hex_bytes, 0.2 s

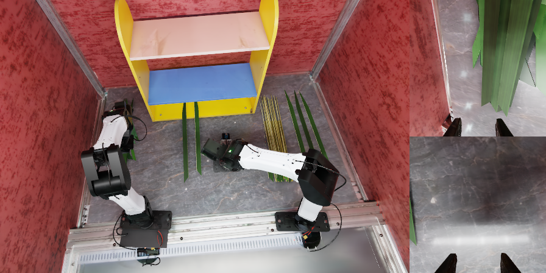R 60 893 358, -3 95 30, 100 3 2, 37. L -389 870 414, -46 88 -10, 88 47 10, 30. Camera 968, -2 88 48, 100 2 0

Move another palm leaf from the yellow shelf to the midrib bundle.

81B6DC80B8078067F5907800800800800800800A85
